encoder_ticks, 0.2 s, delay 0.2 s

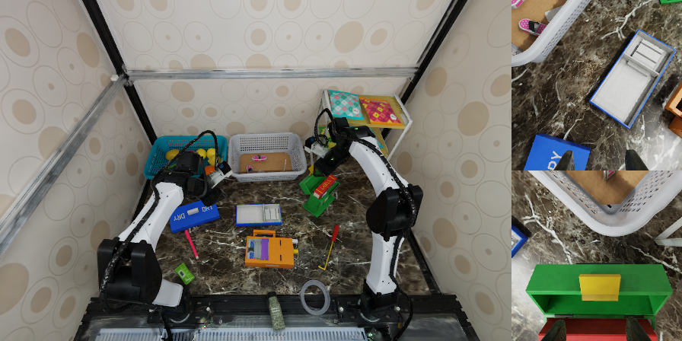R joints 11 119 120 -74 -12 -34, 448 -190 185, 22 25 -94, 72 -69 -2, 46. L joints -7 83 69 -47 28 40, 341 186 189, 37 -51 -78, -81 -59 1, 37. Camera -122 65 875, 64 0 -77, 0 -100 0
2172,3407,3418,1201,1916,1659,46,1972,2990,2833,1513,2364,2508,37

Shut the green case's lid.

2189,3458,3471,1214,1930,1686,46,1972,2990,2833,1513,2364,2508,37
